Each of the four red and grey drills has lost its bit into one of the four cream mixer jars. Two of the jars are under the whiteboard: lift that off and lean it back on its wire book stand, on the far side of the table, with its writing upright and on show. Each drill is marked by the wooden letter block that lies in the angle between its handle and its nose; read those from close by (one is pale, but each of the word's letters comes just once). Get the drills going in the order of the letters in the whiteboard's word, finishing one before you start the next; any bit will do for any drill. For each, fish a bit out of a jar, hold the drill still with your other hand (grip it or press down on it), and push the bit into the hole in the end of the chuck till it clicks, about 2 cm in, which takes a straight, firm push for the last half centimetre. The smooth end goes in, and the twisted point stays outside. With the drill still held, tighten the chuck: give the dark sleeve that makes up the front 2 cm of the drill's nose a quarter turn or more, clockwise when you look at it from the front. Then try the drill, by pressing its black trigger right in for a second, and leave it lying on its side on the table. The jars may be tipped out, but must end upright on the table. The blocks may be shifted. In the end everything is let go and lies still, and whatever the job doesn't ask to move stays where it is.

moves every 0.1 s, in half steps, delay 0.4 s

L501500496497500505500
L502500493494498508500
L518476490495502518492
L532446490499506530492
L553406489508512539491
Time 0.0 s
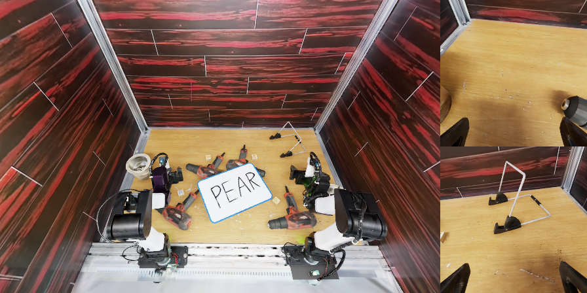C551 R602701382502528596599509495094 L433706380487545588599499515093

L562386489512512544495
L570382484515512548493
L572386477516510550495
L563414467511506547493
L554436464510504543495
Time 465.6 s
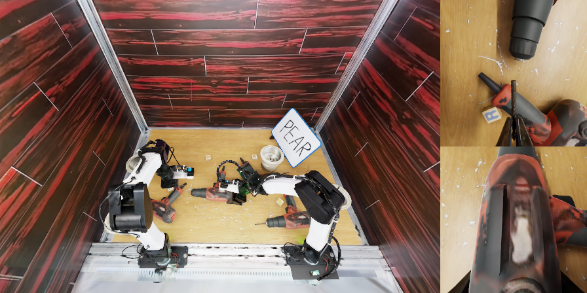C551 R508720347433574505506499600069 L448701351523597500514497401004

R539496456487490500490 L512520479502510499497
R537496457487490500490 L512516484502508499497
R535494459487492500490 L507514483500508500497
R533494464488494502490 L505508488
R530492467490494501490 L502502493
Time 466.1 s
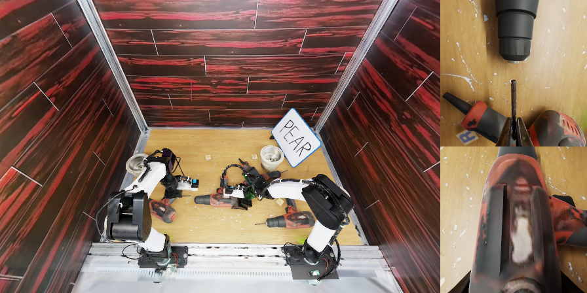C551 R513720341433575501500499600069 L453706341523597495505494400004

R524492471490496501490 L501498496
R517492476490496501490 L501498496
R512494486492498501490 L501496496
R511494494494500500490 L501498496
R510496499496502499490 L501498496
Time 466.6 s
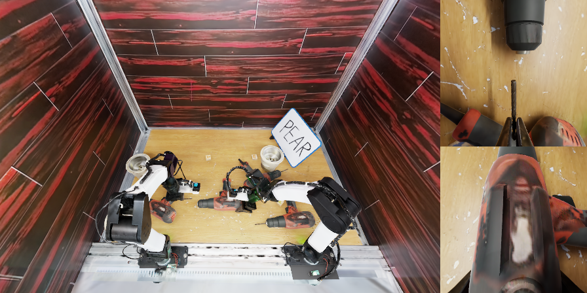C551 R518720338433575499497499600069 L455708339523597495502494400004

R512496505497502499490 L501498496
R512498511501504497490 L499498496
R512498511
R512498511
R512498511
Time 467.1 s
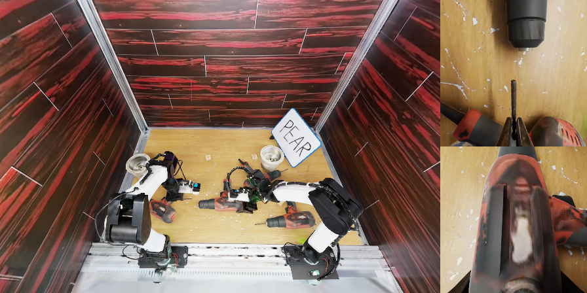C551 R518720337433575499497499600069 L455708339523597495502495400004

R512498511
R512498511
R509498510
R506498506
R504498505
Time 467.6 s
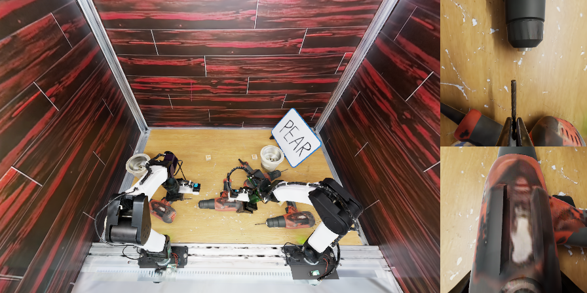C551 R519720337433575499497499600069 L455708339523597495501495400004

R503498503
R503498503
hold
hold
hold
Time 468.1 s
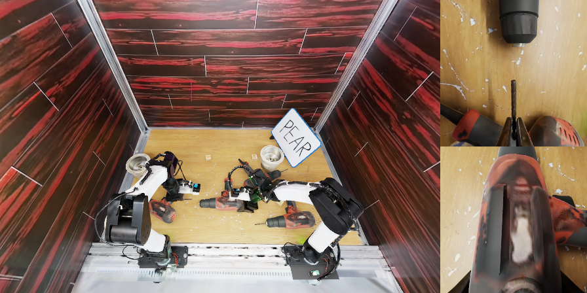C551 R520720338434575499498499600069 L455708339523597495501494400004

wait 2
L502506506502498499497
L504510511504496499497
L510524512504496499497
L514532510506496498497
R500500500 L517536507504496499497
L514532510504494499497
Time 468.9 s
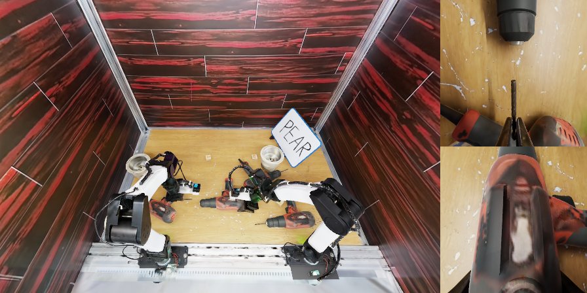C551 R520720338434575500499500600069 L455708339523597494501494400004

L512526511502494499497
L511522507
L509522501
L510524497496496499497
L510522497
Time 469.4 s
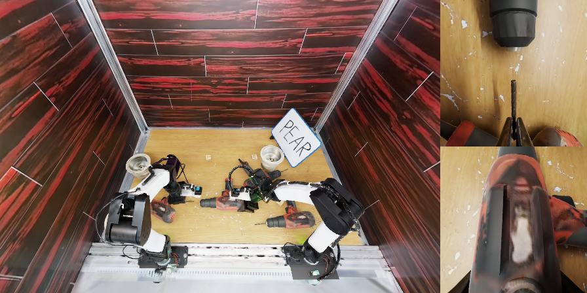C551 R520720338434575500499500600069 L457713338523597496500496400004

L508520499
L507516502
L504512505
L504510507
L504510505
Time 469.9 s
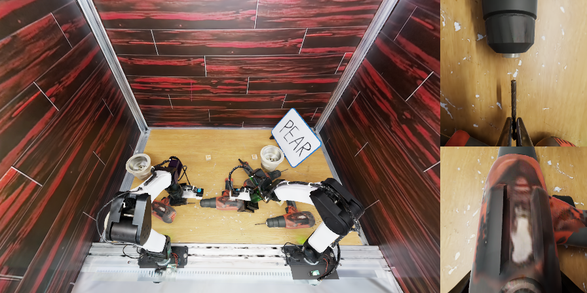C551 R520720338434575500499500600069 L458715337523597495500495400004

L504510505
L503508503
L503504503
hold
hold
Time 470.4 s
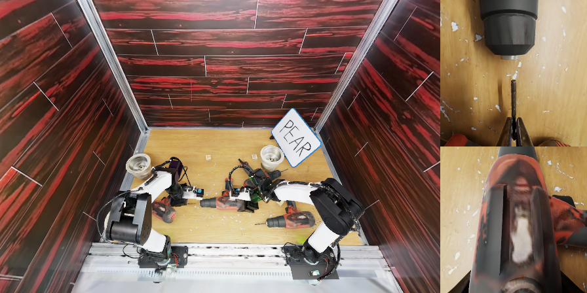C551 R520720338434575500499500600069 L458716337523597495501495400004

hold
hold
hold
hold
L502500499
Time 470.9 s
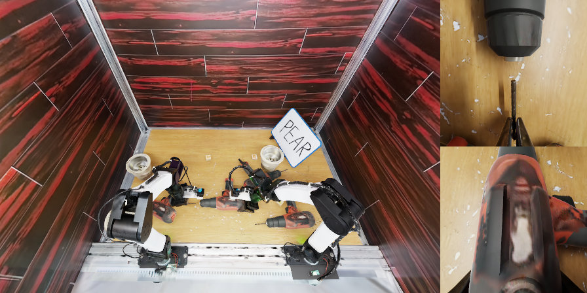C551 R520720338434575500499500600069 L458717337523597495502494400004

L506500500
L509500501
L511500501
R500500500 L513498502499500498497
L512498505
L510498505
L506496506
L505494509
L502494508
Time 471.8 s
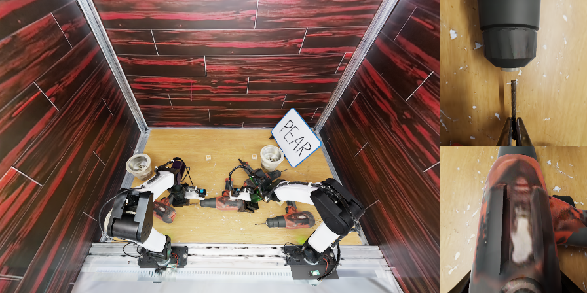C551 R520720338434575500499499600069 L461717337524597494501493400004

L501494508
L501494508
L501494510
L501494508
L501496508
